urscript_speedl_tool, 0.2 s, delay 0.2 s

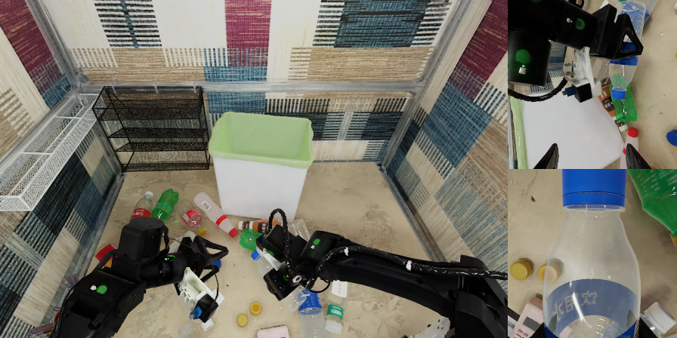R 77 703 274, -23 96 15, 77 8 64, 56. L -73 553 262, 76 51 40, -40 85 -33, 53. Camera 804, 1 71 70, 100 -1 0

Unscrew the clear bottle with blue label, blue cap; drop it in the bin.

speedl(in_tool([0.032, 0.002, -0.022, 0.13, 0.26, -0.62]), a=5) # right
rq_move(212) # right
speedl(in_tool([0.014, -0.002, 0.002, -0.01, 0.06, 0.03]), a=5) # left
rq_move(106) # left
